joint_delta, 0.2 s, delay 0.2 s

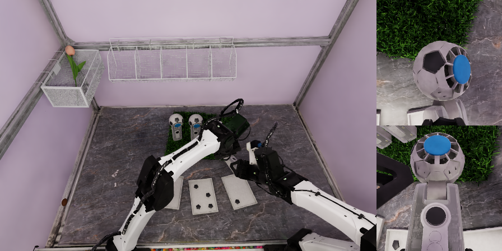R joints 28 67 35 -10 -6 36, 293 -133 118, 61 44 -66, 7 -86 -50, 47. L joints -52 129 126 -63 -9 -63, 355 -95 139, 35 -21 -91, 19 -94 29, 18. Camera -120 67 878, 64 -1 -77, -2 -100 -1

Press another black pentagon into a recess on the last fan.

R500500500500500500455 L505516501513503504494
